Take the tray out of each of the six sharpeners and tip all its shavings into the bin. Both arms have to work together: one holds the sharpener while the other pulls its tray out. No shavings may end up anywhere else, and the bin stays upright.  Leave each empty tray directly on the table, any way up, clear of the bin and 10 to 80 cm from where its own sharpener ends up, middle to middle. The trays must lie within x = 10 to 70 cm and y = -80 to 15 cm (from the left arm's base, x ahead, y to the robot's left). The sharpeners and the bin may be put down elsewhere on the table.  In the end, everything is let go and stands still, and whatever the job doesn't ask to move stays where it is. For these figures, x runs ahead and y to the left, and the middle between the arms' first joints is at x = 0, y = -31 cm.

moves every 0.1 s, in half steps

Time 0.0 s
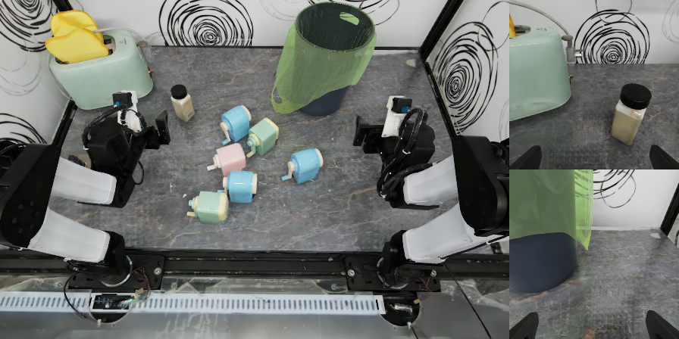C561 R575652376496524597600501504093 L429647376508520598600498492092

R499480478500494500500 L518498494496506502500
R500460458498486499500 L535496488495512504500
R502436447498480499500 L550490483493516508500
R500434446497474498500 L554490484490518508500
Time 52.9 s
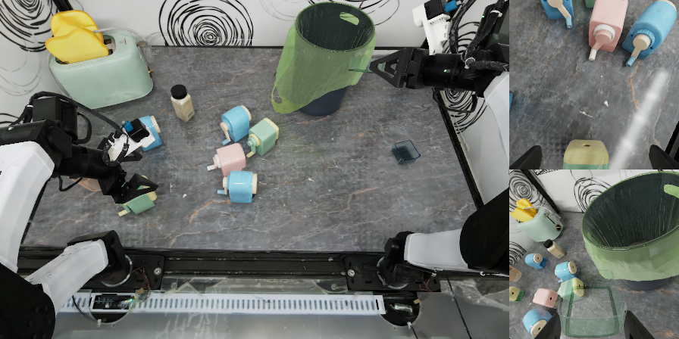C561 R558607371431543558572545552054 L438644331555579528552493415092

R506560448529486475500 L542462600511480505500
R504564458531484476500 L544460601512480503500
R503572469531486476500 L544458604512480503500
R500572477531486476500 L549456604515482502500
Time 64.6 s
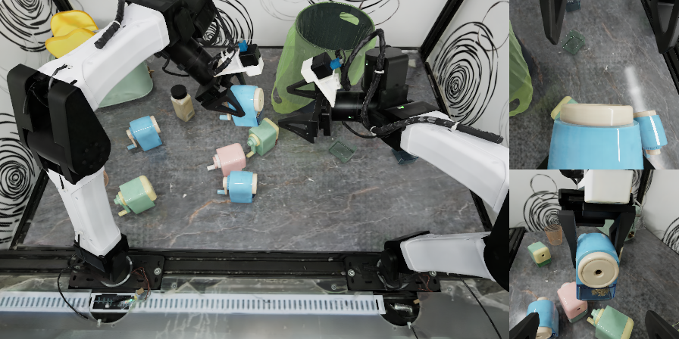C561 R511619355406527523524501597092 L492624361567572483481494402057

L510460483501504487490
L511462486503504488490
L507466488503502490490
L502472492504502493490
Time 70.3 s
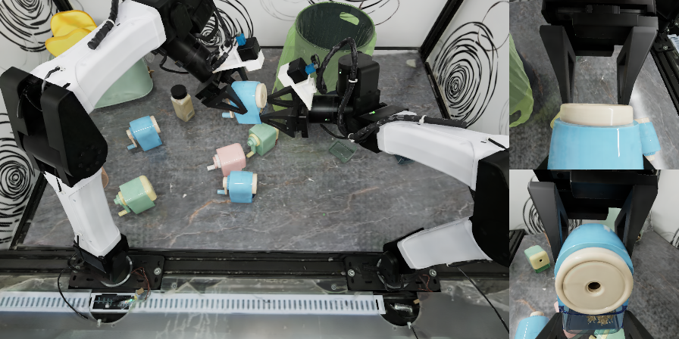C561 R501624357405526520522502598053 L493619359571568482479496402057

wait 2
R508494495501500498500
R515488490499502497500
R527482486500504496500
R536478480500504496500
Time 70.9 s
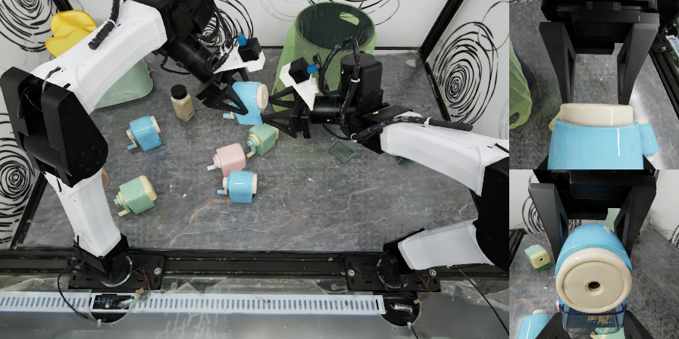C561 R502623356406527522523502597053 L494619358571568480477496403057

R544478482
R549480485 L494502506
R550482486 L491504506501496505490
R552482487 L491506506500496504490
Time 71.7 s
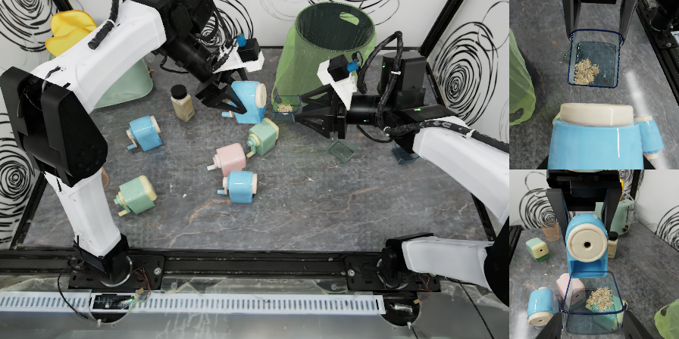C561 R520619355408529526528503596053 L493620360570569483479497402057

R558446509493502503500 L496500491497494498490
R542430528491506504500 L489504491497490498490
R530424539487510506500 L483504494498484499490
R517450529485506505500 L487484502505486496490
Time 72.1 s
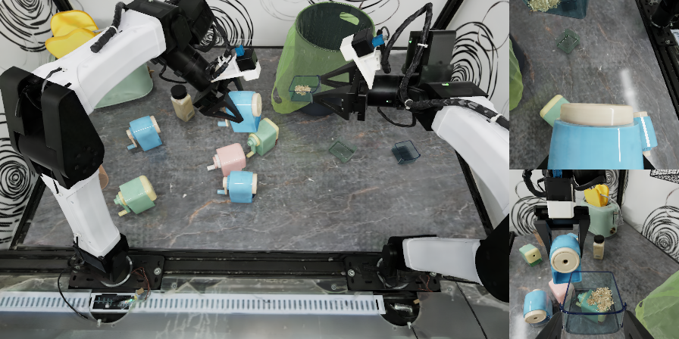C561 R527611360409529531533504594053 L490625358568571481483490402057

R519458535481510505500 L482480506510482495490
R522454541478512505500 L475486506509476496490
R529438560478518505500 L465498504508470498490
R524452545484516504500 L476490509508476498490
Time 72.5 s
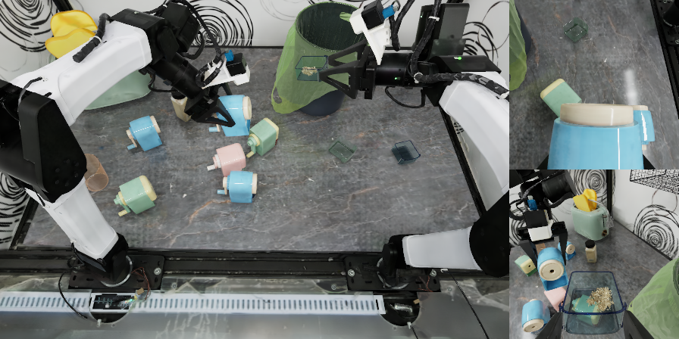C561 R530604367411529534539512591053 L485628357568572488495488401057

R525458548481518505500 L473494514510472499490
R527464552476520504500 L465500516512464500490
R527466552481518505500 L467502513510468499490
R529466557482520503500 L460502516511462502490
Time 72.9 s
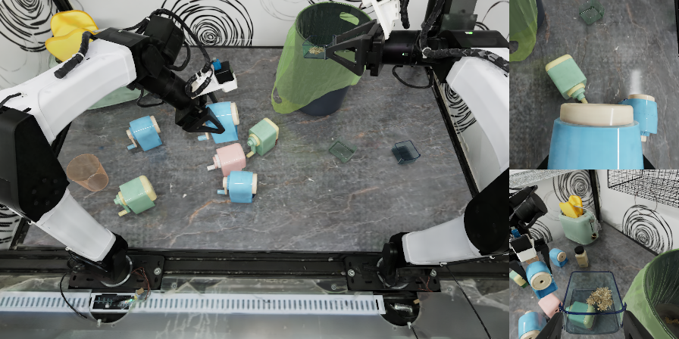C561 R534598375414531540547520586053 L478632356566575499513487402057

R532470559479520504500 L458504523512458500490
R537472574479522504500 L444516520510452503490
R540476580478524505500 L438518521509448505490
R541488579476526504500 L440516526510446506490
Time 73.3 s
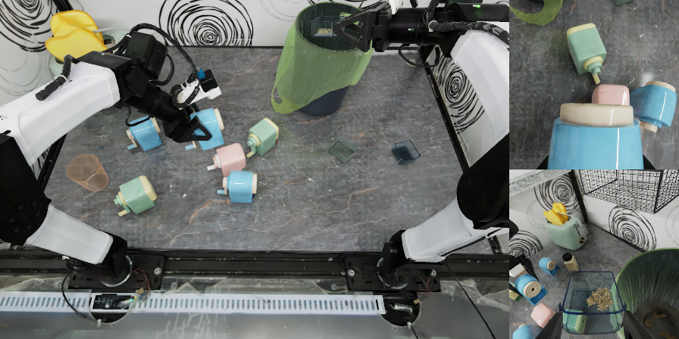C561 R538594387417533546555528579053 L468639356560579513537487408057

R540492580476526504500 L440516526513446506490
R542494581479526504500 L438518528512446507490
R544496583479524504500 L435516531512444507490
R541498572481522505500 L438514533512444507490
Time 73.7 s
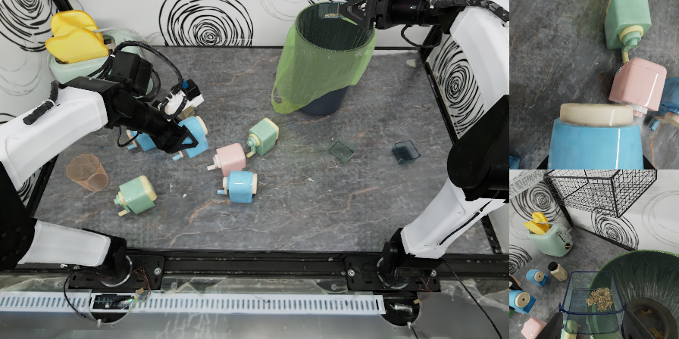C561 R543593400423536552563536569053 L457646355549583526561488422057

R535498561482520503500 L441516532514444508490
R524500533453530528500 L446518531514446508490
R516496517423542554500 L450520533514446508490
R512496507406550570500 L462526535514448508490
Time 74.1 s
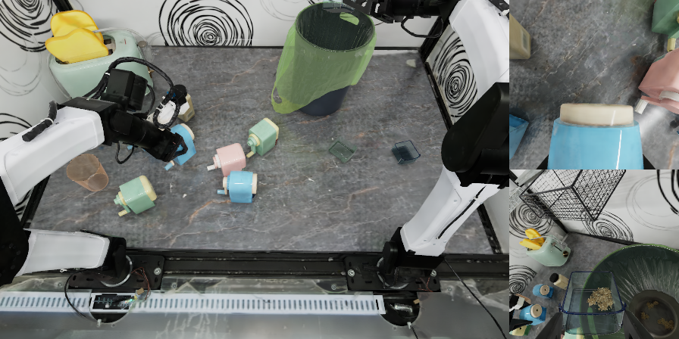C561 R546594405425538554565559548053 L448654355535587534580492440057

R510494506405550571500 L474526536515454507490
R510492506417546564500 L485522536517460506490
R510492506443532545500 L494504536520472502490
R510490506433538553500 L502498536518480501490
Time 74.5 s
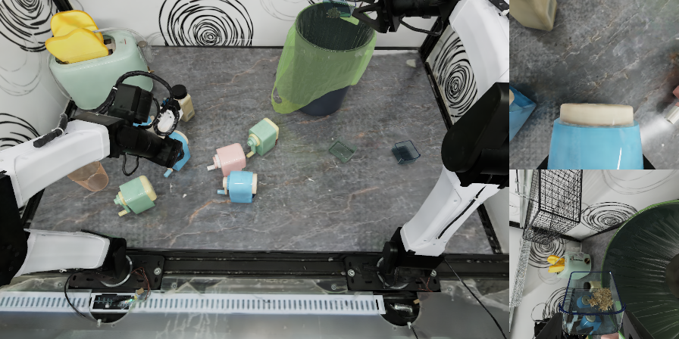C561 R546594405425538555549587506053 L444661355524589540590496456057

R510492506420542562500 L503498537518484501490
R510490506432538555500 L506498532516488500490
R510490506420542562500 L508502526514492499490
R509490508408550571500 L506498525513496498490
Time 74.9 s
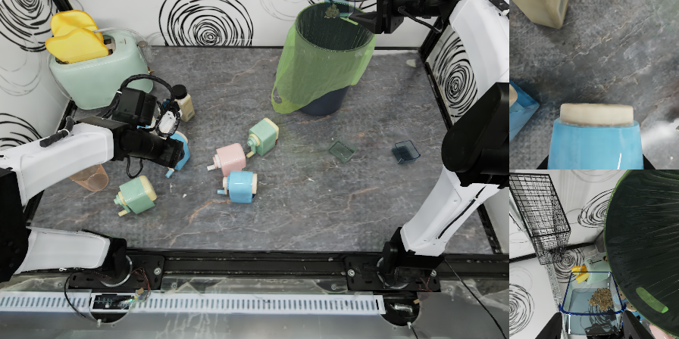C561 R546594405425538555520591465053 L444663356520588542592497461057

R509490508394556583500 L508498526514498499490
R509490508386560588500 L508500526514500499490
R509492508417546564500 L509502524513500498490
R509492508449528542500 L508506521513500498490
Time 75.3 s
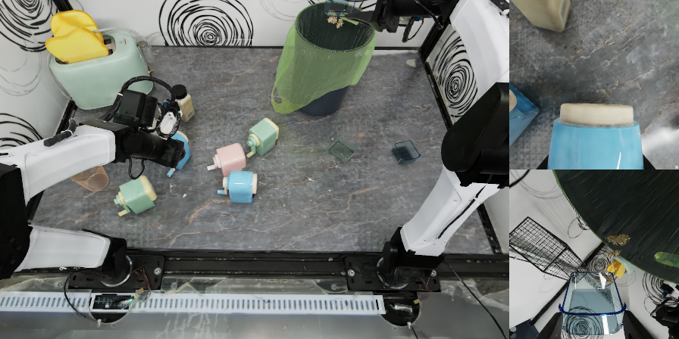C561 R546593405426537556477564427053 L444664358521587545592498461057

R509492508476516520500 L507506516510500499490
R509492508489508510500 L505504510507500500490
R509492508530488478500 L505504508
R509492508568468450500 L504504505
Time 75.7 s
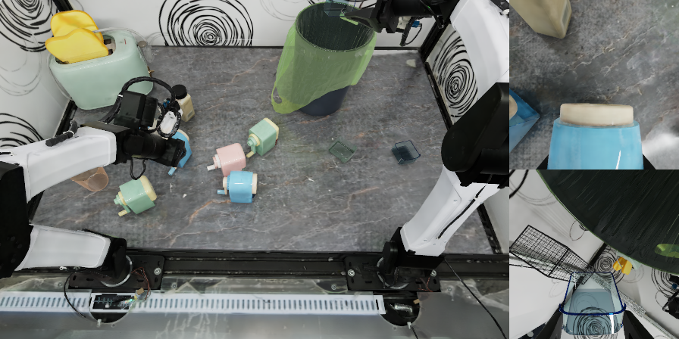C561 R546593405426537556475562426053 L444664359521586547592498462057

R508494507598452426500 L504504505
R508494507613444414500 L504504505
R506494506622440408500 L505504503
R508494507626438404500 L503504502
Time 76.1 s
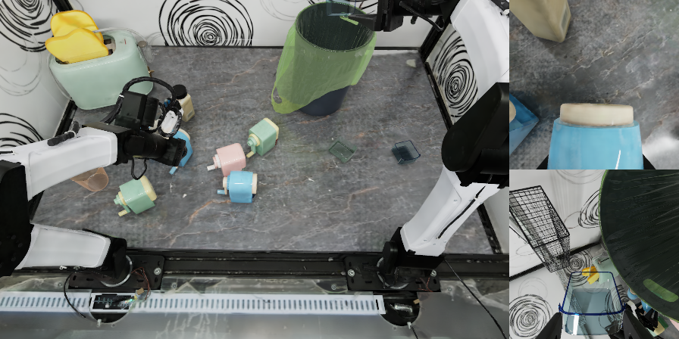C561 R546594405426537555513589457053 L445665360522585548592498461057

R506494506629436403500
R506494506630436401500
R508494507596452427500 L498504496
R506494506564470452500 L498504496
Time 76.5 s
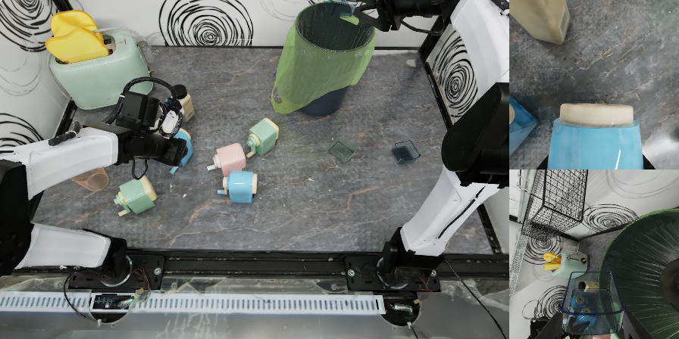C561 R546594405426538555556580520053 L445665360522585548592498461057

R506494506536484475500 L498502496
R506494506521490485500 L498502496
R506494506515494490500 L498502496
R506494506511496493500 L498502496
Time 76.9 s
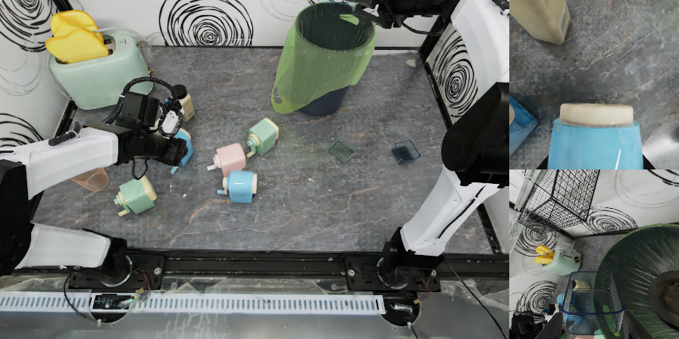C561 R546594405426538555561573531053 L445665360522585548592498461057

R506496506508498495500 L498502496
R502496504 L498502496
R501498503 L498502496
L498502496
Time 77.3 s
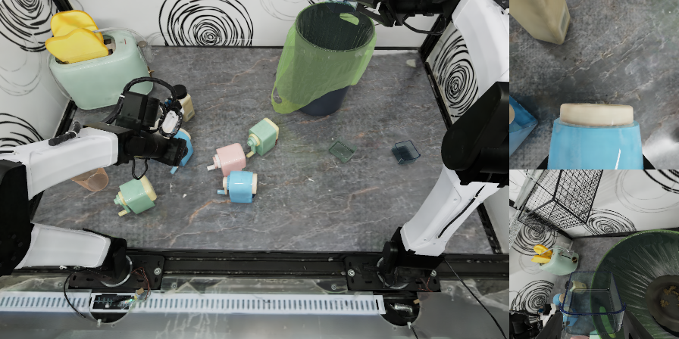C561 R547593405426538555562571534053 L445665360522585548592498461057

L498502496
L498502496
L499502497
L499502497
L498502496
L499502497
L499502497
hold
R498502485503498499500 L498502499499500502523
R496506467504494498500 L498500499499500502523
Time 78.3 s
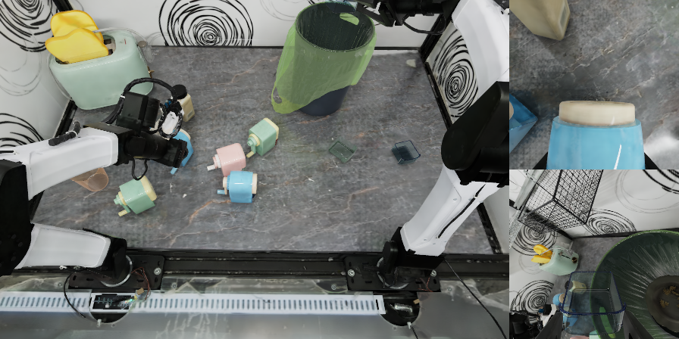C561 R547594405426539555562571534053 L444666358520586546592499462069

R496514441510490495500 L502498501500500500517
R492508416517486492500 L510486515508502495500
R492496402526482488500 L511454521510502495500
R487484401532478486500 L511428521510502495500
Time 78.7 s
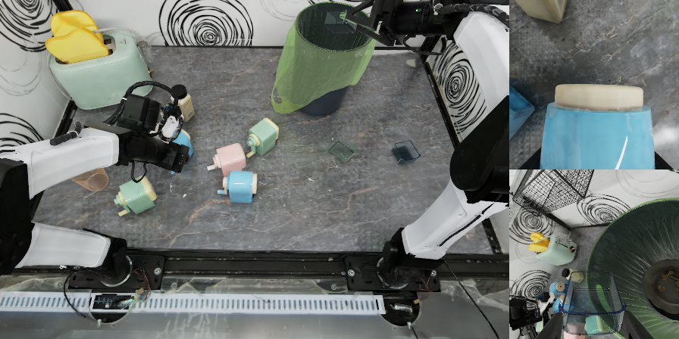C561 R547599395425540553563568537053 L444667357519588543592499462078

R488488411531478488500 L514400520510500495500
R488498423525480489500 L517380518510500495500
R490506431521482492500 L518382509508500495500
R488512423522482490500 L522408495503514495515
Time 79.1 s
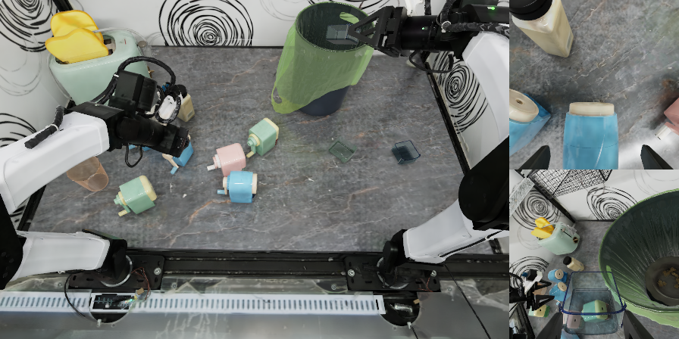C561 R546599384423539551563561549053 L446651360521586547592500460081

R488512411523480488500 L524432487503526495515
R488510404526478488500 L530450481504540493508
R487510401526478488500 L541452483506550490500
R488524399523476488500 L550448486510556487500
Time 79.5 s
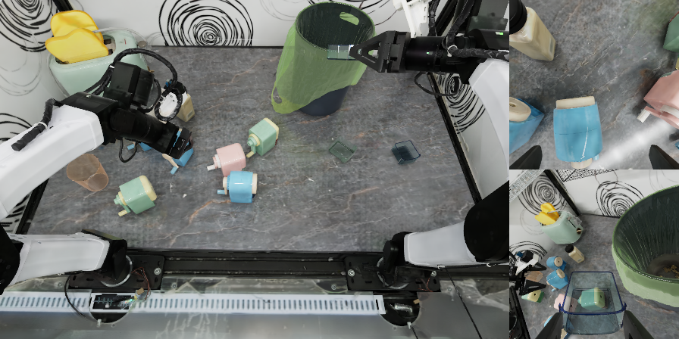C561 R546601372422538550563550560053 L450647356529587541584498446092

R486536400519476488500 L557444490514558485500
R487544406520474486500 L559446491514558485500
R486550407520474486500 L561450488514560485500
R487558410522474487500 L561454488514560485500
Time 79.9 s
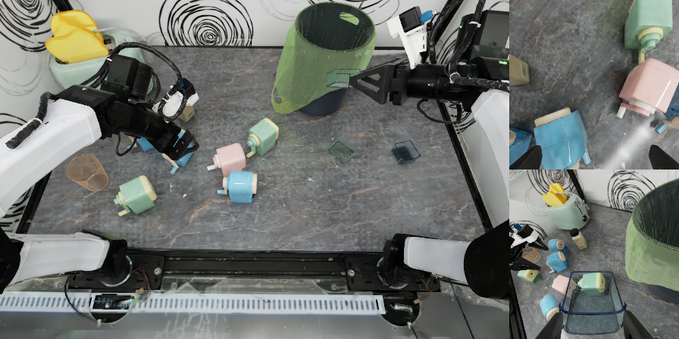C561 R545607360420539546560538571053 L456642354542584535568496427092

R487564413521474489500 L561458488512562484500
R487570422521474489500 L559462487512562484500
R486574431521474489500 L559462487513562482500
R488578439521474489500 L556466485513562482500
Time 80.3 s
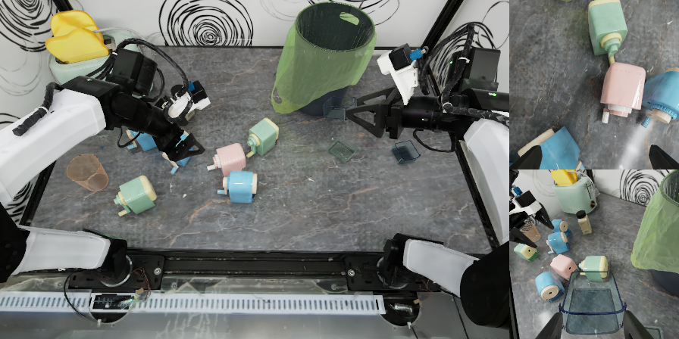C561 R544618351419541542554527580053 L462641352553582524547495412092

R488580446521476489500 L553468485511564481500
R490582452520476491500 L560480485510554483500
R488582458522476490500 L566490484510542483500
R490580463524476491500 L559504487509528485500
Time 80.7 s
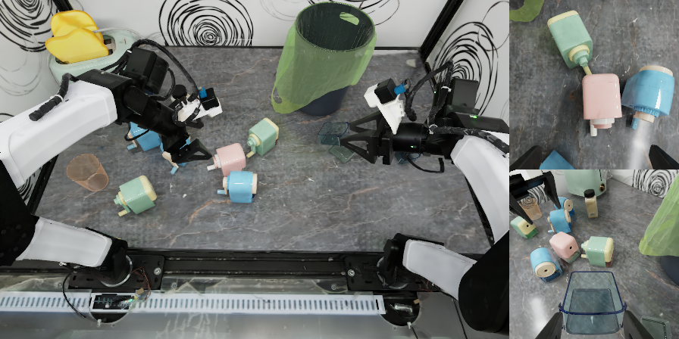C561 R544630346418544537549519585053 L468642350559580512527495404092

R490580466526478492500 L547514496508518486500
R491582469526476492500 L528514503505510489500
R492580471524478491500 L522502506505506489500
R492556479519482495500 L518486509507504488500
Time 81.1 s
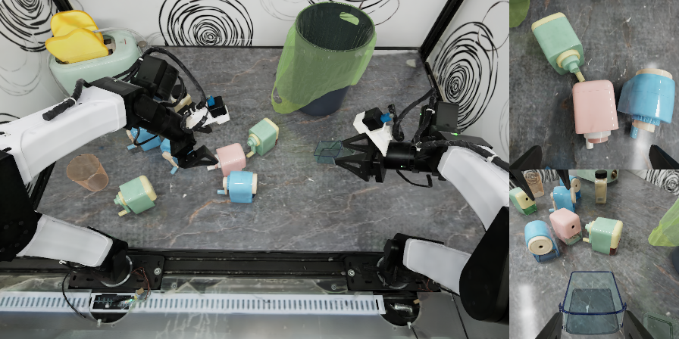C561 R544644342418546533540506591053 L472645349560579510522496402092

R494548480514488499500 L516484505506504490500
R493542481511492502500 L515486502503504490500
R492546479505494503500 L513486501503504490500
R491540480501494505500 L512486500503504490500
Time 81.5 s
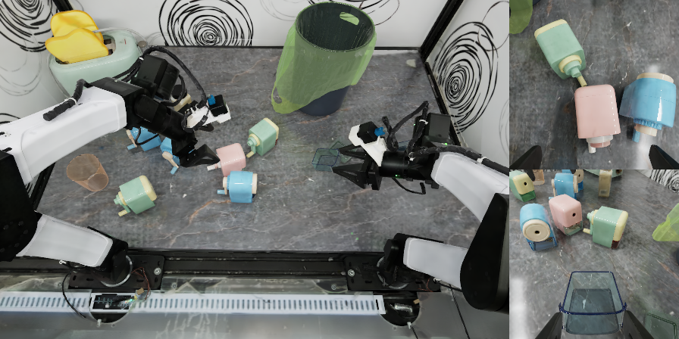C561 R544651341418546534538500593053 L474645349562578511521497402092

R492528483501496505500 L507490500502504492500
R492522483500496504500 L505492499
R491520480499496506500 L501494498
R490524478496496507500
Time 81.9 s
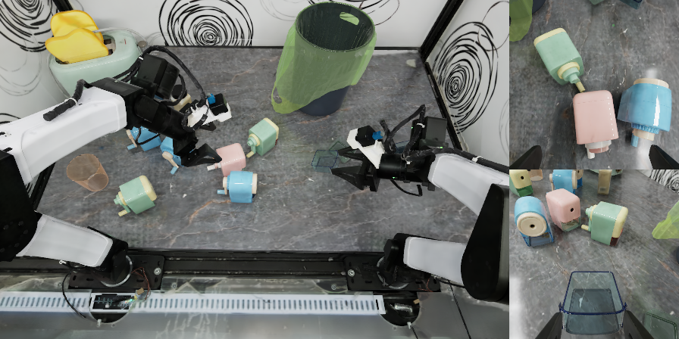C561 R544653342418546534537498593053 L475644349565576510519497402092

R489528475496496507500
R489526475496496507500
R490520478496496507500
R490514478496496507500
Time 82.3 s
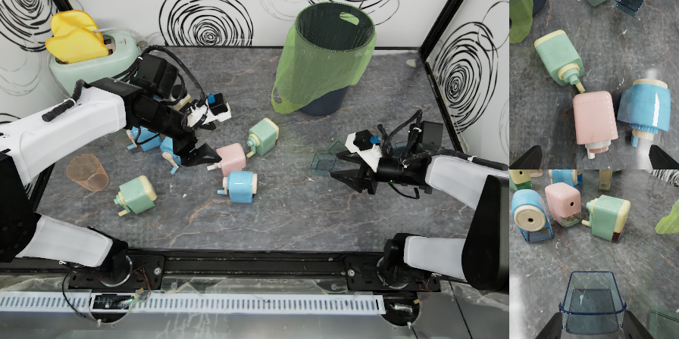C561 R544656342418546534537498593053 L475643349565575510519497402092

R490510478496496507500
R489508475496496507500
R489508475493496508500
R489508475493496508500
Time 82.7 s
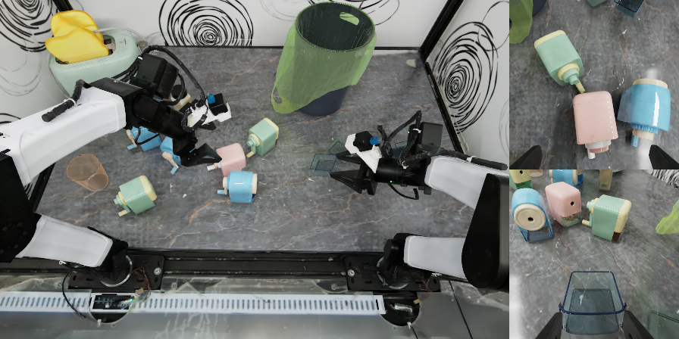C561 R544657342417545534537498593053 L475643349565575510519498402092

R490506478494496506500
R493502484495498504500
R495500490
R497498493
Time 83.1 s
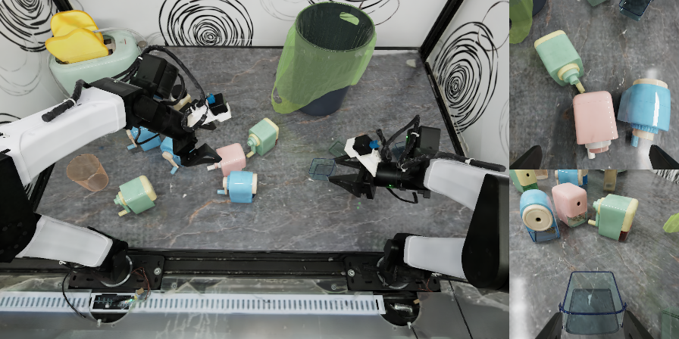C561 R543658339416544532536501593053 L475643349565575510519498402092

hold
hold
hold
hold
